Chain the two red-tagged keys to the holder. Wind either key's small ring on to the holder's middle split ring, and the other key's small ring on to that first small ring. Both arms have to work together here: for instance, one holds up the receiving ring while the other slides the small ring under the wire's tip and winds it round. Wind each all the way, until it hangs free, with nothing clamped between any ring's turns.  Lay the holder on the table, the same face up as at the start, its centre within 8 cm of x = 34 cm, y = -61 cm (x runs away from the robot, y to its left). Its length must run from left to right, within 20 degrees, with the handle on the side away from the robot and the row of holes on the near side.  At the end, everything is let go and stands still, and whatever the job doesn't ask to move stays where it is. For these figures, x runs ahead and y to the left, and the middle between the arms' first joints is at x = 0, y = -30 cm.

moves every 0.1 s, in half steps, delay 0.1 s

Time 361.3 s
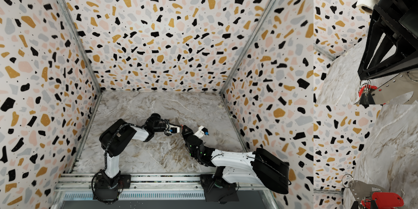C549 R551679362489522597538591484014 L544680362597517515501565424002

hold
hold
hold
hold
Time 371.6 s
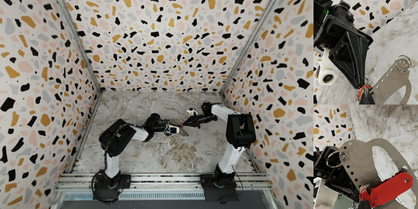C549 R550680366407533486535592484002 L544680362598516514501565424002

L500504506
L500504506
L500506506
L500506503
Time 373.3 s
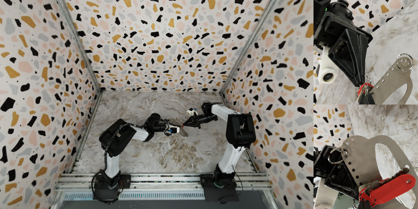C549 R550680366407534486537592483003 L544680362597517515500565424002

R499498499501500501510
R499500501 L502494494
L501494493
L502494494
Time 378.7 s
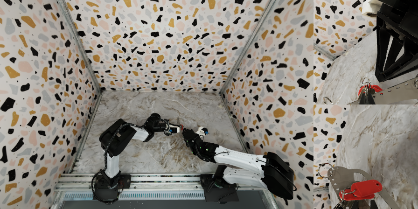C549 R552683360488545589535586462013 L544680362597517515501565424002

R499476507509504508500
R500490503504502504500
R499500499
hold
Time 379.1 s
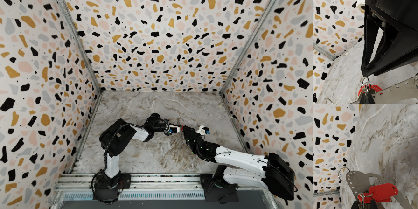C549 R552679361489540591530589465013 L544680362597517515501565424002

R499504499
R497504497
R497504497
R499504499
R499504499
R499504499
R499504499
R499504499
R499504499
R499504499
R499504499
R499504499
R499504499
R499504501
R498506506
R498506511
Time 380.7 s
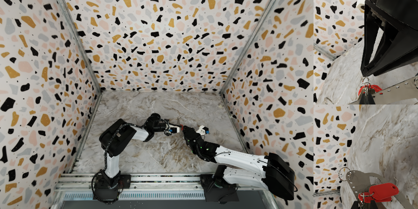C549 R552679361488540591530589465013 L544680362597517515501565424002

R498506514
R498498511
R499492510
R499490510
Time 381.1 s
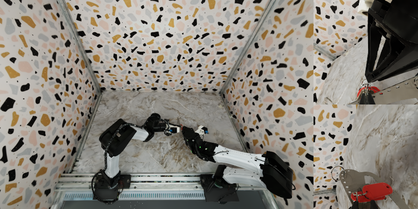C549 R551682361488542590532587463013 L544680362597517515501565424002

R499490510
R501490508
R501490508
R500492506
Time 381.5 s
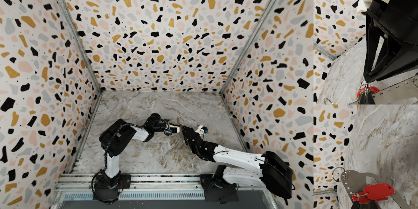C549 R551681362488541590531588464013 L544680362597517516501565424002

R500494503
hold
hold
hold
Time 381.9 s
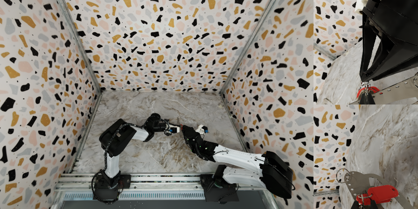C549 R551680362488540591531589465013 L544680362597517516501565424002

R500498503496486502500
R502496504490474505500
R500496503492476506500
R493502496495480503500
R487516491494484498500
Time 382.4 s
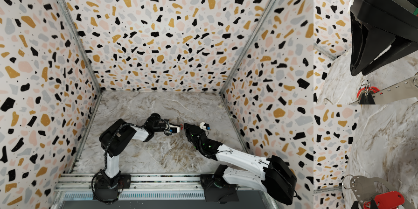C549 R552678365480541589529589465013 L544680362597517516501565424002

R490520494494490498500
R493518493496494496500
R497516495497496497500
R498512496
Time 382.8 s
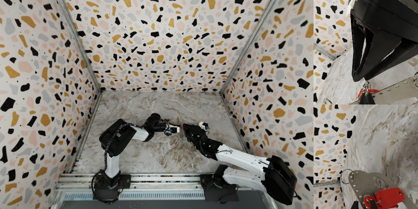C549 R551679364477543588531588465013 L544680362597517516501565424002

R500510494
R500510494
R501510496
R501510496
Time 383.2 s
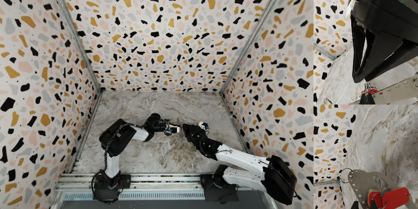C549 R551679364477543587532588465013 L544680362597517516501565424002

R501510496
R503506497
hold
hold
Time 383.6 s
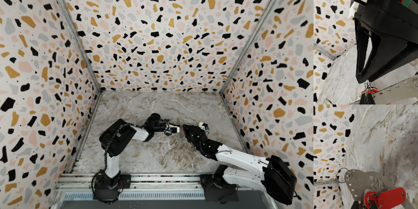C549 R551680364477543587532588465013 L544680362597517516501565424002

hold
R502498494
R504494490
R504494490
R505494488
R505500483
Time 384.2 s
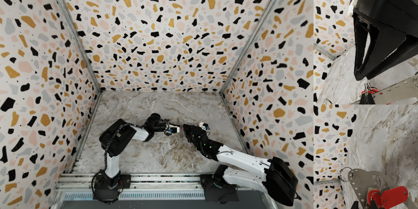C549 R551678363476541588531589466013 L544680362597517516501565424002

R506504481496502496500
R509504484496504496500
R509508487496506496500
R509508490496506496500
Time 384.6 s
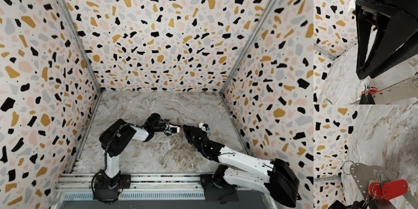C549 R550678361474542587532589467013 L544680362597517516501565424002

R511506494497508497500
R511504496497508497500
R513504498499508499500
R510504498497506500500
